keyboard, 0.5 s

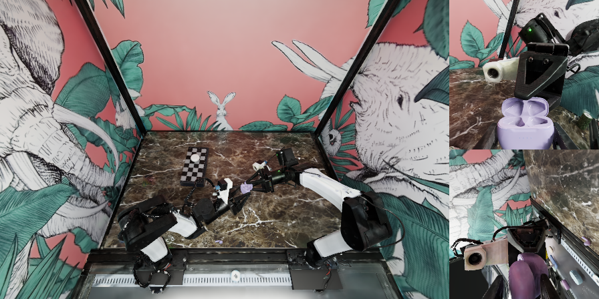R 110 668 360, -95 24 -19, 28 93 -24, 33. L 84 682 340, 82 -10 56, 50 -33 -80, 49. Camera 880, 1 77 63, 100 -1 0

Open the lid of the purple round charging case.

R> d42 r1 w23 i1 q1 l3 L> s1 x42
